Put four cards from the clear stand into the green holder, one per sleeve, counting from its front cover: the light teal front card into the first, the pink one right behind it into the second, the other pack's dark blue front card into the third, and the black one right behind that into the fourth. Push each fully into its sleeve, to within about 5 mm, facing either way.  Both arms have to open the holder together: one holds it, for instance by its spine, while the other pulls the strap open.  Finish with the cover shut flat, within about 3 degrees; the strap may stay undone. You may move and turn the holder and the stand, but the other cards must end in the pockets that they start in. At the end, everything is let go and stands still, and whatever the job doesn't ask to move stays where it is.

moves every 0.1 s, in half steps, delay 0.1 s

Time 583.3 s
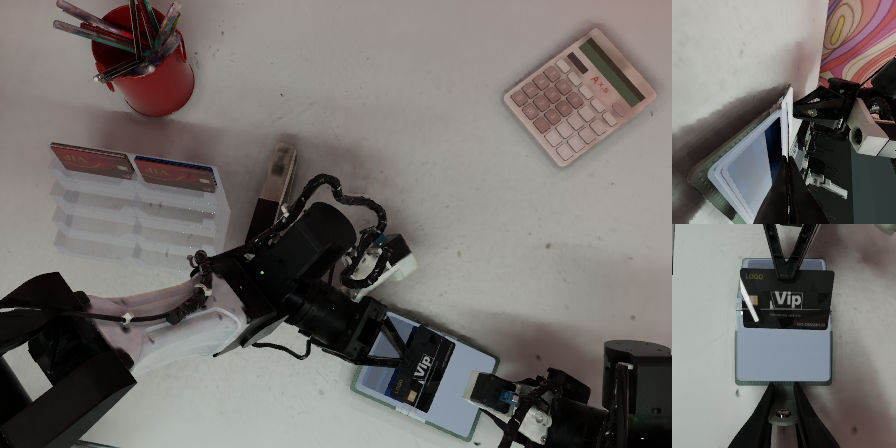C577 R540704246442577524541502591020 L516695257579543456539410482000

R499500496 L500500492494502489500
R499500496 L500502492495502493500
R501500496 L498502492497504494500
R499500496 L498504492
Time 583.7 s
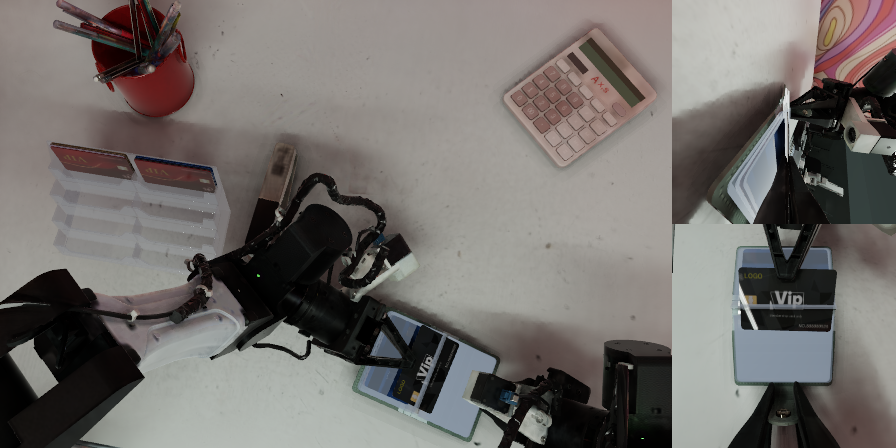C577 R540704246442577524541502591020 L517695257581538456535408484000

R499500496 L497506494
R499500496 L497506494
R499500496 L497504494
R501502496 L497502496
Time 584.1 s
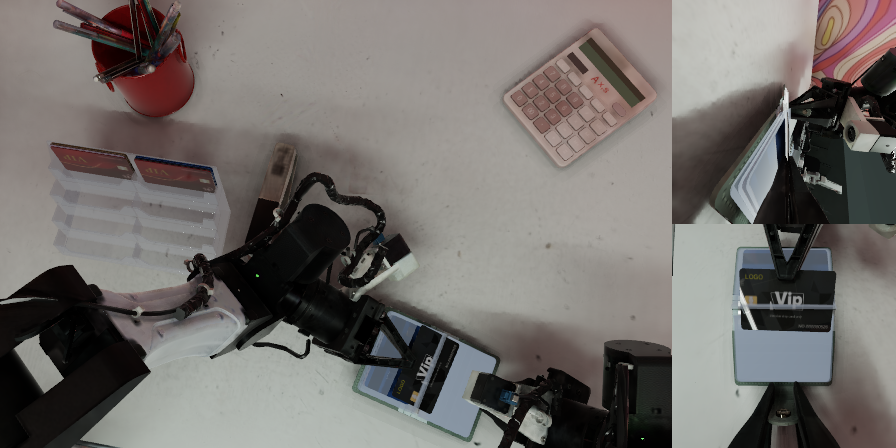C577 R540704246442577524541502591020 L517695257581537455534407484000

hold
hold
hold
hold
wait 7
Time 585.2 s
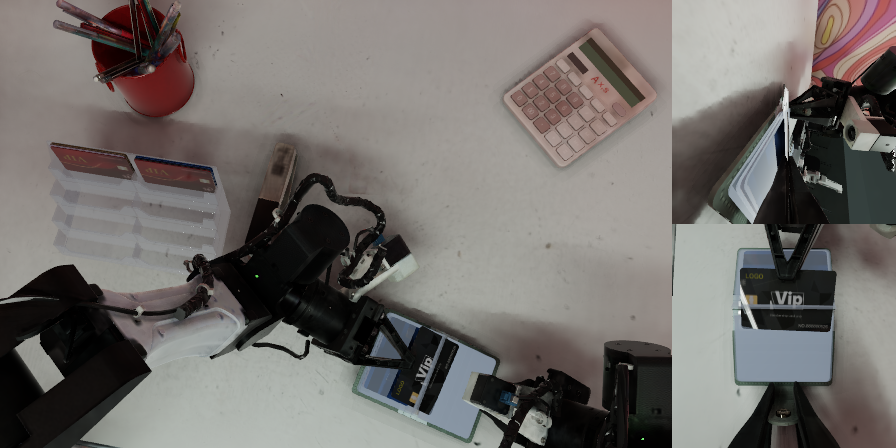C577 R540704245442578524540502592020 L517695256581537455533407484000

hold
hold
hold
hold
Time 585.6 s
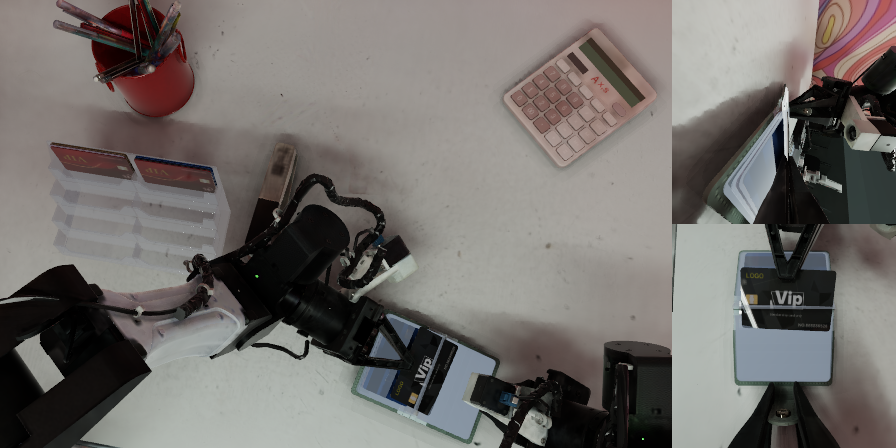C577 R540704245442578524540502592020 L516696256581537455533407484000

hold
L504502497
L507504495500496500500
L511506492
L514508489502494498500
L515508491502494500500
L515506493
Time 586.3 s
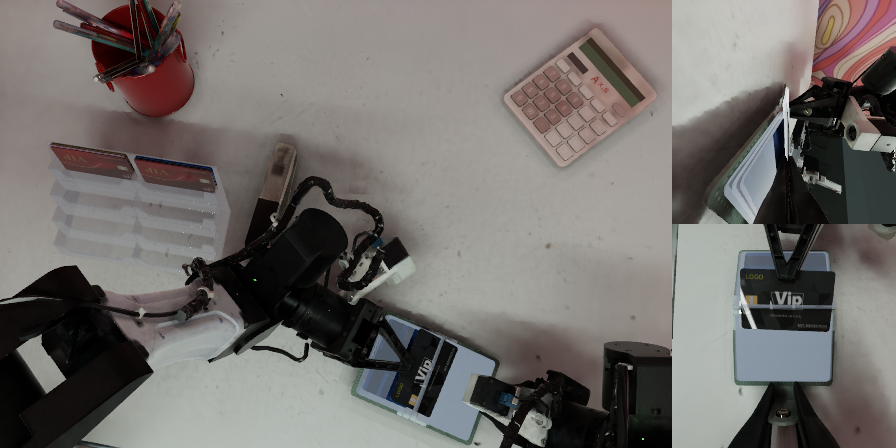C577 R540704245442578523540502592020 L516696256582536456533407485000

L513504495
L513504495
L513504495
L513504495
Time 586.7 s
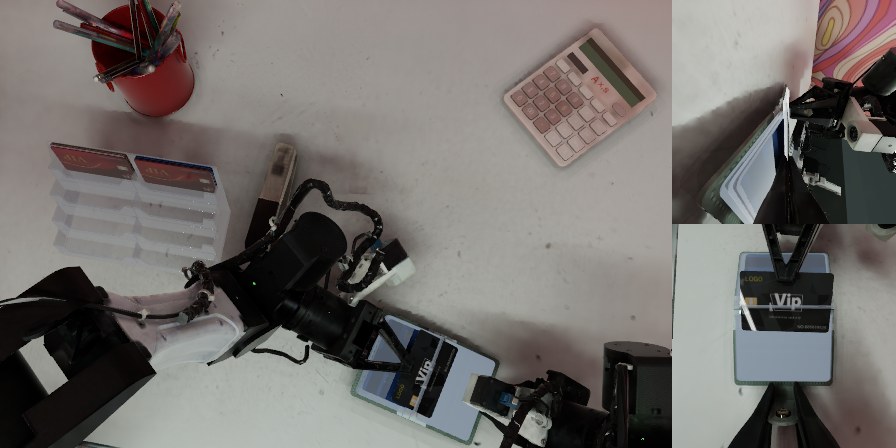C577 R540704245442578523540503592020 L517696255582536456533407486000

L511504496
L510504498
L506504499
L504504499
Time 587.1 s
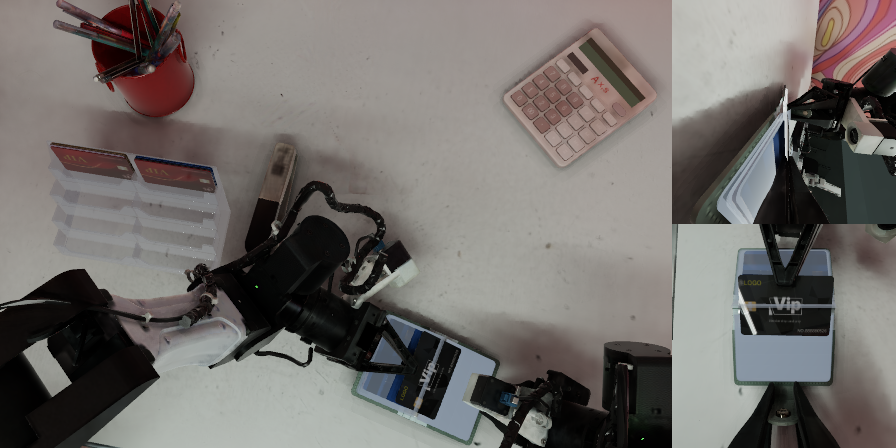C577 R540704245442578523540503592020 L518696255582536456534407486000

L504504499
L504504499
L502504500
L502504502
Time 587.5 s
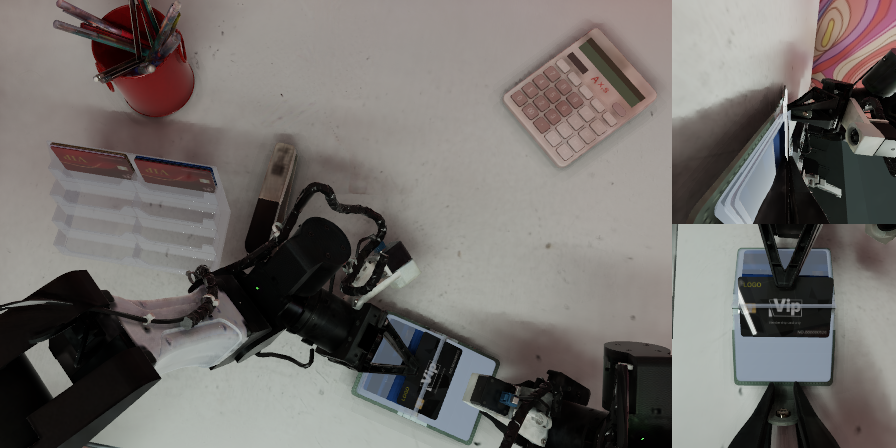C577 R540704245442578523540503592020 L518696255583536457534407486000

L500504502
L506506499
L511508496
L517512495
L521514492
L523514492
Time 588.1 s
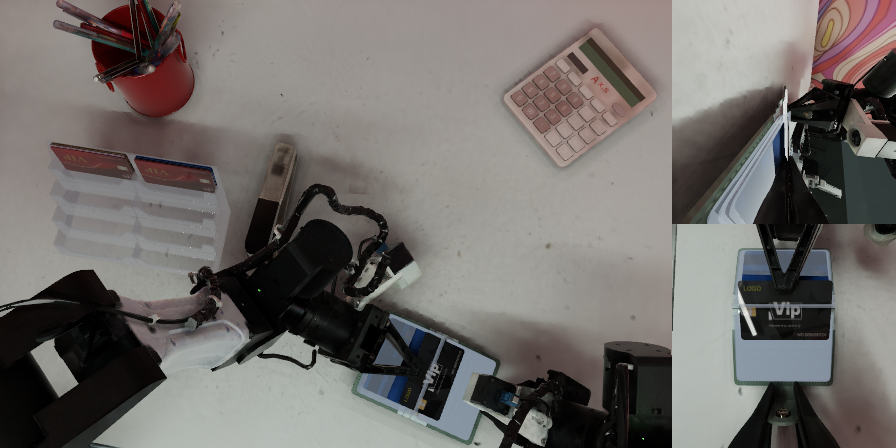C577 R540704245442578523541503591020 L519697255583536457533407486000

L524514489
L523514492
L526516489
L530516488
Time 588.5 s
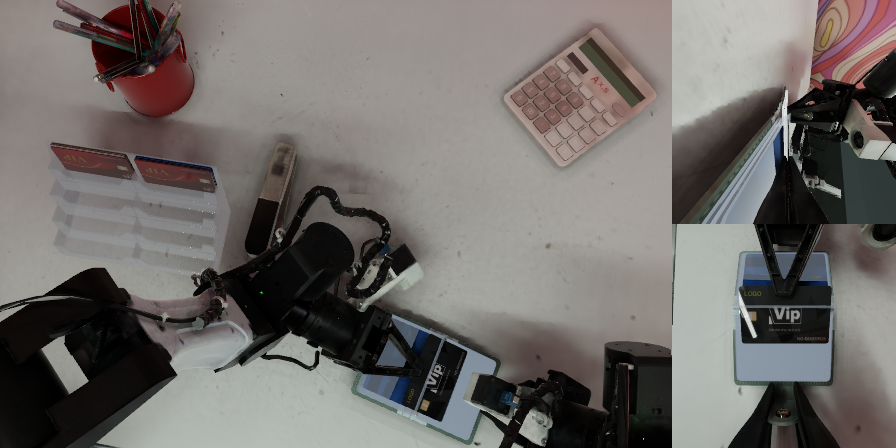C577 R540704245442578523541503591020 L520697254583535457532406486000

L530516486
L528514486
L528512486
L526512487
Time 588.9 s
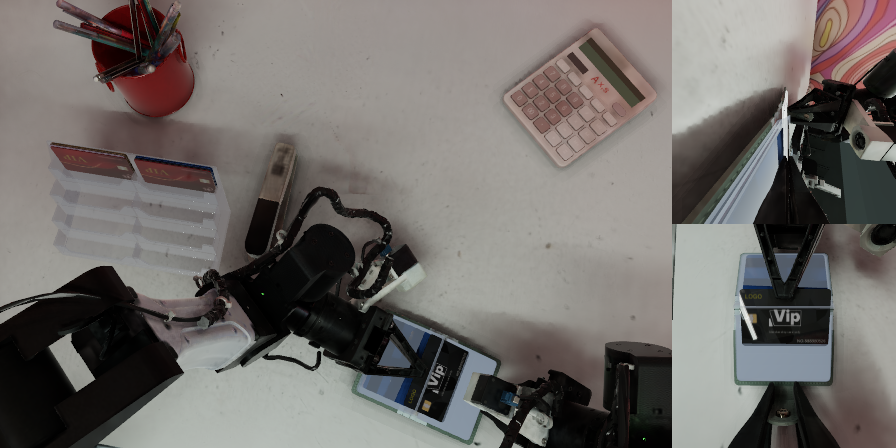C577 R540704245442578523541503591020 L520698254583534457531406487000

L526512487505500505500
L526512487
L524512487
L524512487
L524512487
L524512487
L524512489
L518508490
L513504493
L507500495
L504496497
L504498497
L504498497503500506500
L504498497503500506500
L504498497503500506500
L504498497503500506500
L504498497503500506500
L504498497503500506500
L504498497503500506500
L504498497503500506500
L504498497503500506500
L506496497506500509500
L506492497507500513500
L506488497507500515500
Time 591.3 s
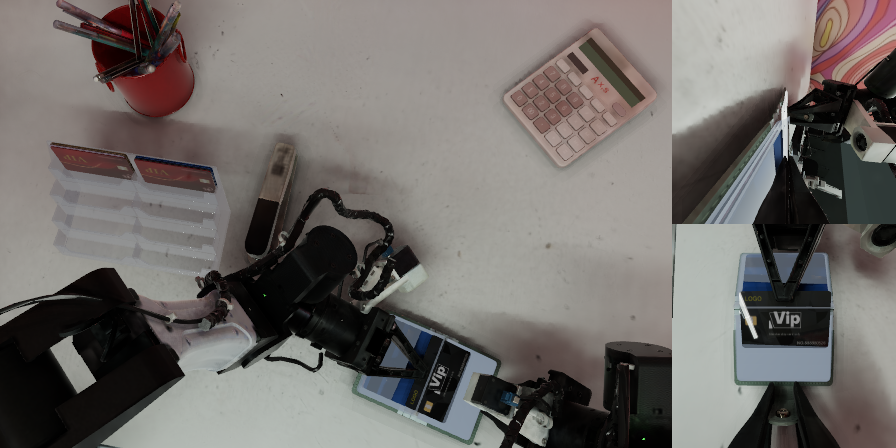C577 R540704245442578523541503591020 L521697254583535457532406486000

L506488497509500517500
L506488497510500518500
L507486497510500518500
L507488497510500518500
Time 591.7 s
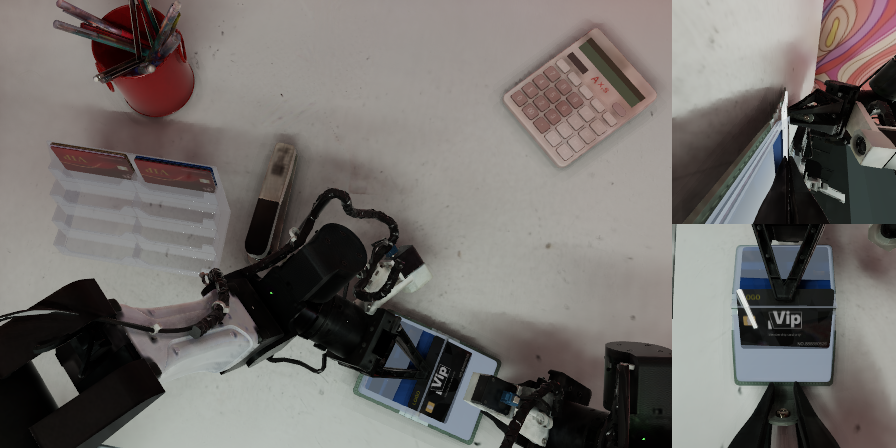C577 R540704245442578523541503591020 L521696254581541458537409484000

L507488497510500518500
L506490497507500515500
L504494497506500511500
L504496497505500507500
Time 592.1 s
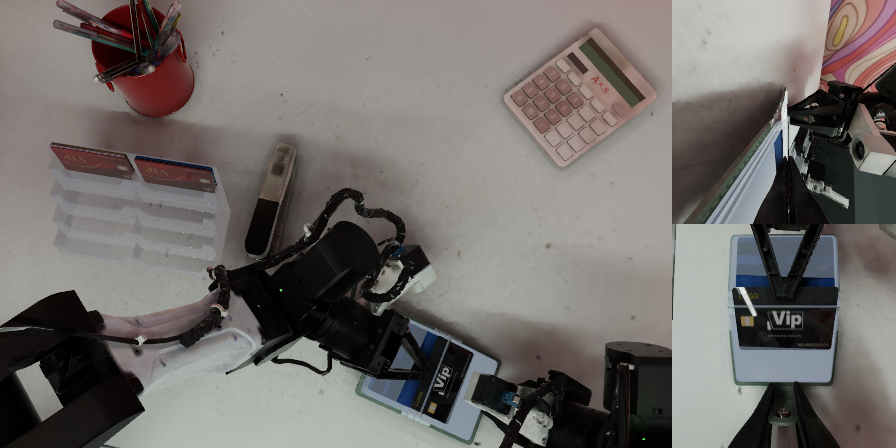C577 R540704245442578523541503591020 L522695254578546459542411481000

L504496497505500505500
L504496497505500505500
L504496497505500505500
L504496497505500505500
L504496497505500505500
L504496497505500505500
L504496497505500505500
L502494498503500504500
L502492498
L502492498
L502492498
L502492498
L502492498
L502492498
L502492498
L502492498
L502492498
L502492498
L502492498
L502492498
L502492498
L498490498
L496490501
L494490501
L492488502
L492488502
L492488502
L492488502
L492488502
L492490502
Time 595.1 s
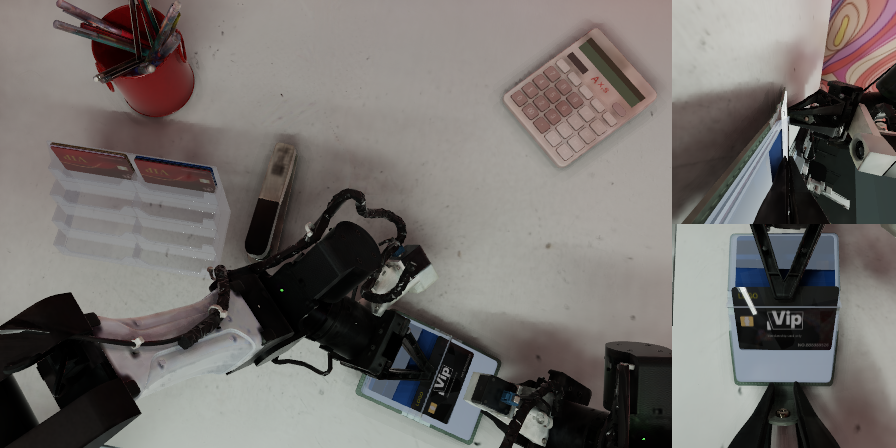C577 R540704245441578524541503591020 L522694253578548459543412480000

L492492502
L494494501
L496496501
L496498501
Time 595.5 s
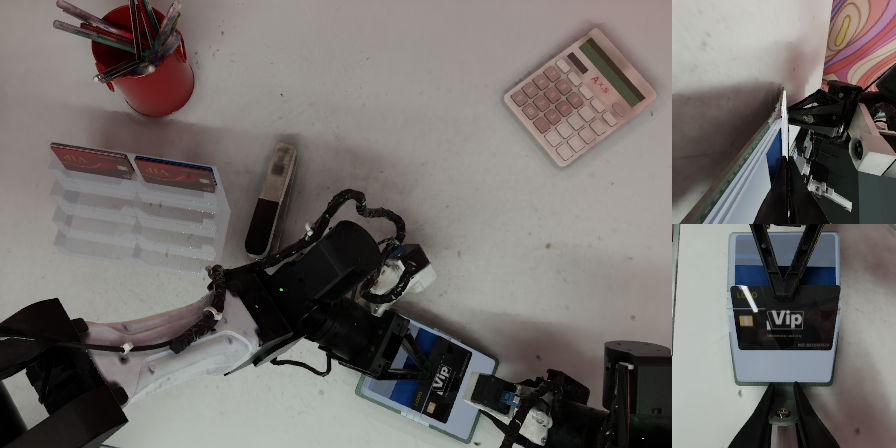C577 R539704245441577524540503591020 L521694254577549460544413479000

hold
hold
hold
hold
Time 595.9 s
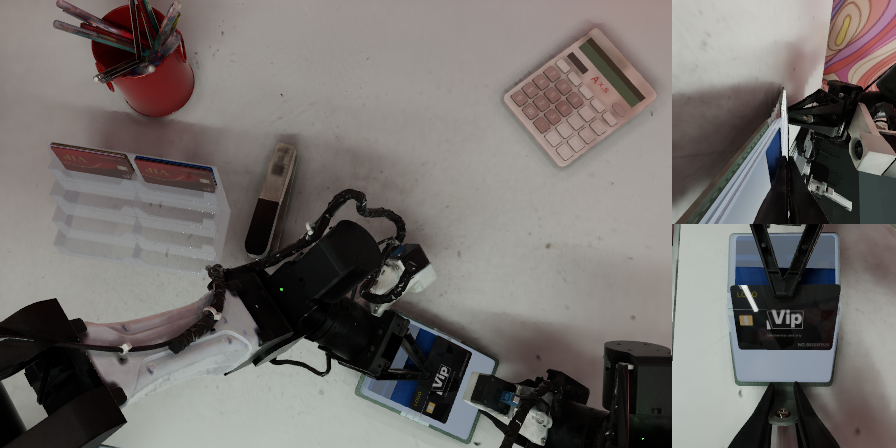C577 R539704245441577524540503591020 L521694254577549460545413479000

hold
hold
L499498496
hold
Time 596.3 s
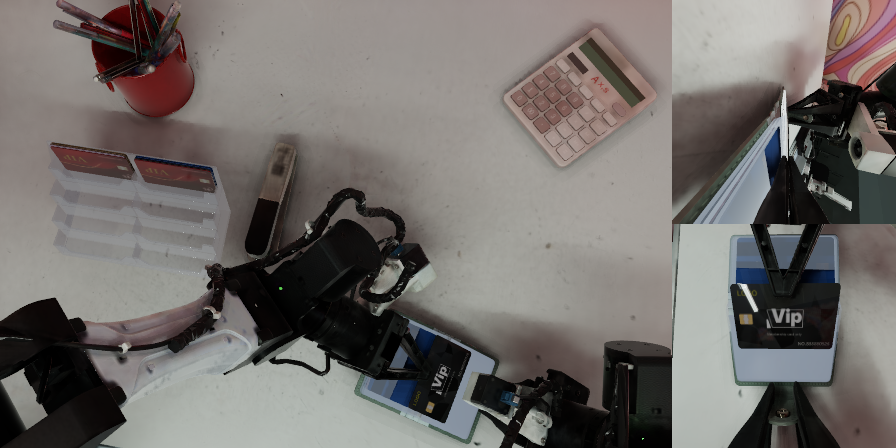C577 R539704245441577524540503591020 L521694254577549460545413479000

hold
hold
hold
hold
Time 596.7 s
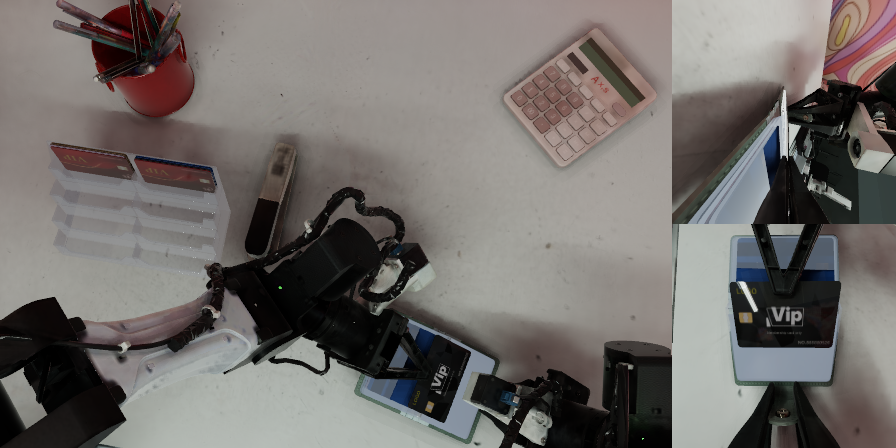C577 R540704245441577524540503591020 L521693254577549459544413479000

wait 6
L506504497
L509506494
L515510493
L519512492
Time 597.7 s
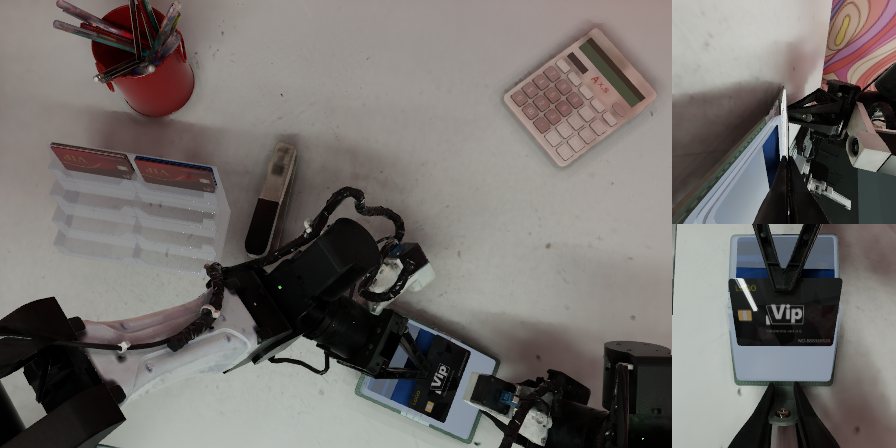C577 R540704245442578524540503591020 L521693254577549459544413480000

L519512492
L521518492
L525522491
L523522492
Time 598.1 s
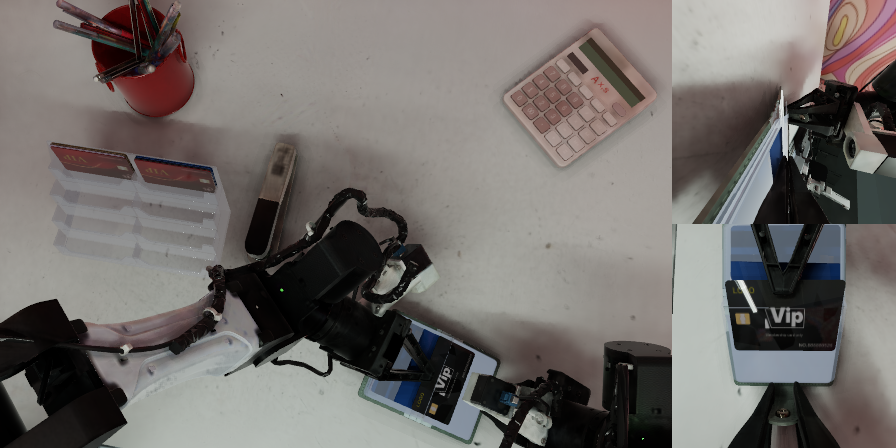C577 R540704245442578524540502592020 L522693253578548459544412480000

L521520494
L521514494
L521514494
L521514494
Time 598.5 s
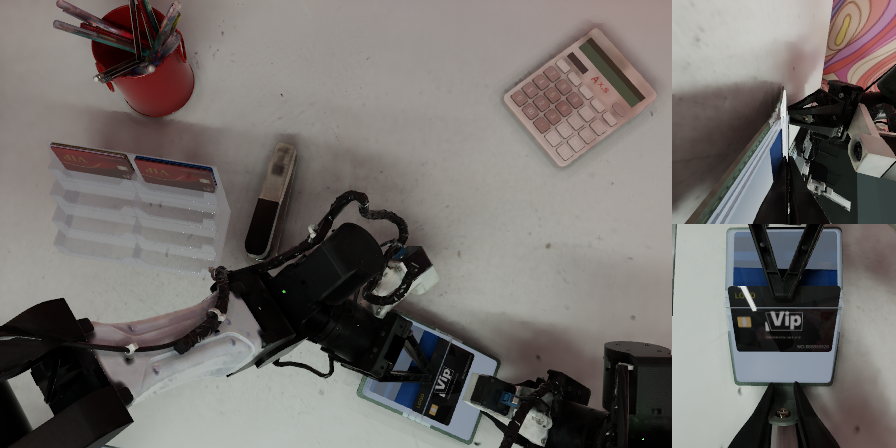C577 R540704245442578524540502592020 L522694253577549459544413480000

L521514494
L520512496
L518510497
L516510497
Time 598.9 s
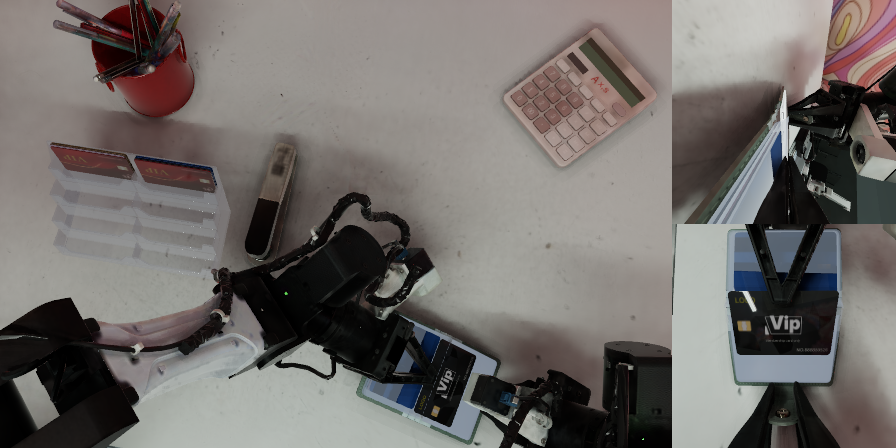C577 R540704245442578524540502592020 L523695252577548459544412480000

L514508499
L514508499
L512508500
L518510497
L522514496
L522514496
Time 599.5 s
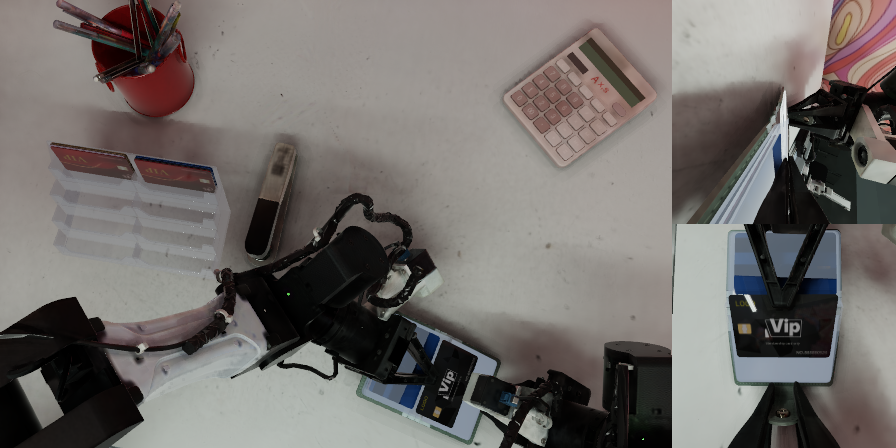C577 R540704245442578524540502592020 L523695252577548459544412480000

L526516495
L529518492
L529518492
L527516493
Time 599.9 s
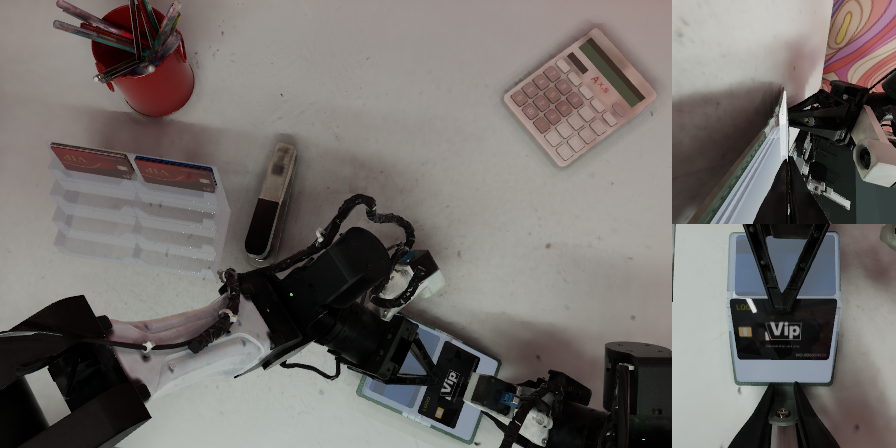C577 R540704245442578524541502591020 L524695252577547458543412480000

R496498501 L525516493
R496498501 L525514493
R496498501 L523514493
R494498501 L523514493
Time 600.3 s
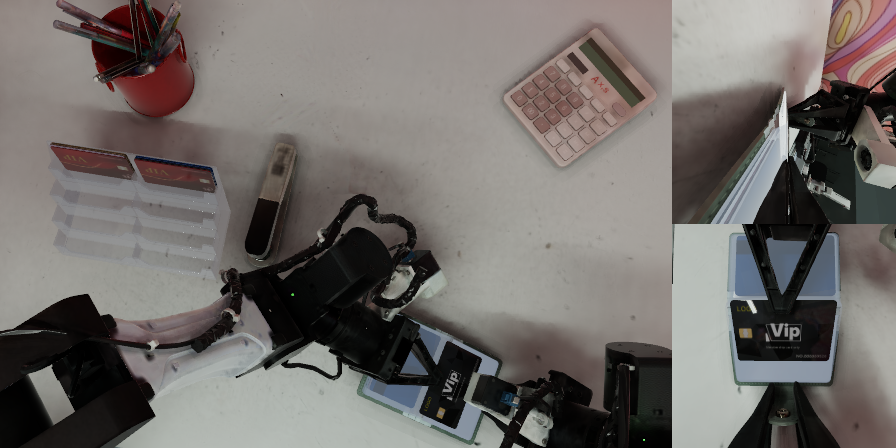C577 R540704245443578524541502591020 L524696252578547458543412480000

R494498501 L523514493
R494498501 L523514493
R494498501 L521514494
R494498501 L521514494
R494498501 L521514494
R494498501 L527516493
R494498501 L531520490
R494498501 L535522489
R494498501 L538524487505498503500
R494498501 L536522487505496503500
R492498502 L534522487505496505500
R492498502 L532522488505496505500
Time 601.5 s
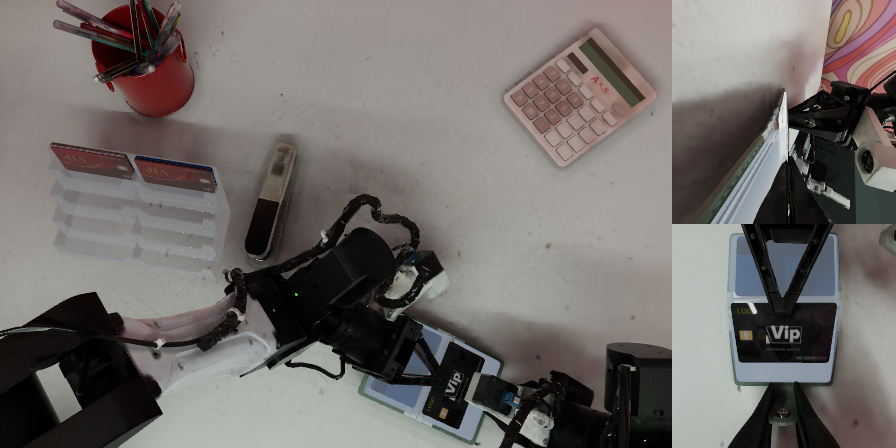C577 R541704245443579524541502591020 L525696252578547458542412480000

R492498502 L532522488505496505500
R492498502 L532522488505496505500
R490498502 L532522488505496505500
R490498502 L532522488505496505500
R492498502 L530522488505496505500
R492498502 L530522488505496505500
R490498502 L530520488505496505500
R490498502 L525518491505496503500
R490498502 L519512494505496503500
R492498502 L513510495503496504500
R490498502 L508506498503496504500
R490498502 L502502500503496504500
R490498502 L496498503503496504500
R490498502 L496498503503496504500
R490498502 L496498503503496504500
R490498502 L496500501503496504500
R490498502 L496500503503496504500
R490498502 L496500503503496504500
R490498502 L496498501503496504500
R490498502 L496500501503496504500
R490498502 L496500501503496504500
R490498502 L496500501503496504500
R490498502 L496500503503496504500
R490498502 L496500503503496504500
R490498502 L496500501503496504500
R490498502 L494498503
R490498502 L491496506
R490498502 L491496506
R490498502 L491496504
R490498502 L491496504
R490498502 L491496504
R490498502 L491496504
R490498502 L491496504
R490498502 L493498503
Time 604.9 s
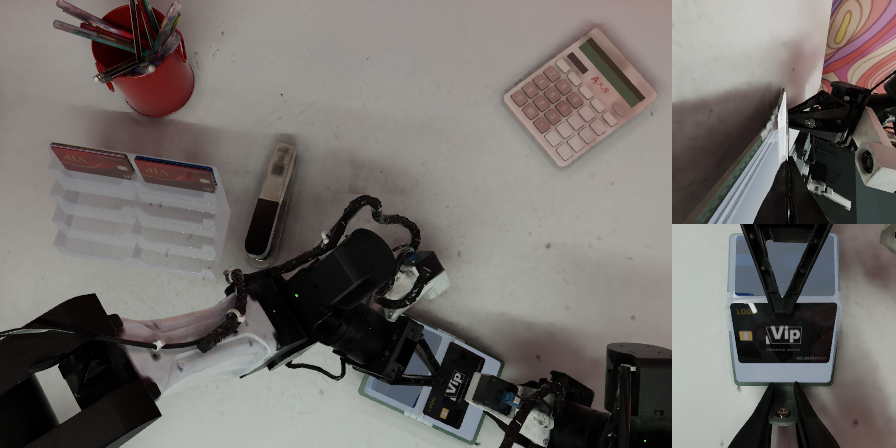C577 R541704245443579524541502591020 L525696252578547458543412480000

R492498502 L494498503
R492498502 L497500505
R493498503 L497500505
R494498503
